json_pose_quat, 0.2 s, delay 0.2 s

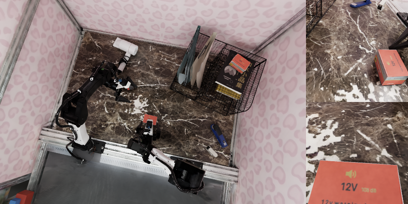R 196 -41 43, 82 5 -57, 6 -100 -2, 95. L 345 91 126, -21 -93 -31, -97 15 19, 96. Camera 159 -73 1068, 17 4 -98, 20 -98 0
{"right": {"position": [0.196, -0.041, 0.043], "rotation": [0.020, -0.886, -0.021, -0.462], "gripper": 0.095}, "left": {"position": [0.345, 0.091, 0.126], "rotation": [0.492, 0.567, -0.578, 0.319], "gripper": 0.096}}

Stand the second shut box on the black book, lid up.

{"right": {"position": [0.216, -0.037, 0.029], "rotation": [-0.008, -0.889, 0.001, -0.458], "gripper": 0.093}}
